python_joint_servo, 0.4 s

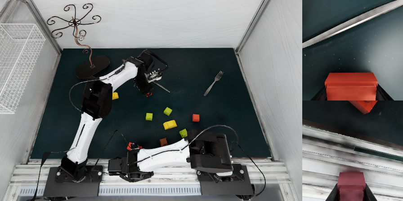R joints 90 113 72 -50 0 76, -1 37 20, 0 -1 -100, 25 -97 1, 31. L joints -31 143 122 -58 6 28, 437 19 20, 9 -18 -98, -86 -50 1, 63. Camera -115 -15 861, 50 1 -87, -1 -100 -1
right.servo_j([1.571, 1.967, 1.254, -0.881, 0.006, 1.323])
right.gripper.move(0.031)
left.servo_j([-0.546, 2.496, 2.121, -1.018, 0.103, 0.485])
left.gripper.move(0.063)

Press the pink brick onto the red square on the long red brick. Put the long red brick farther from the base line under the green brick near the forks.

right.servo_j([1.569, 1.900, 1.357, -1.052, 0.006, 1.321])
right.gripper.move(0.000)
left.servo_j([-0.545, 2.374, 2.050, -1.070, 0.102, 0.487])
left.gripper.move(0.023)
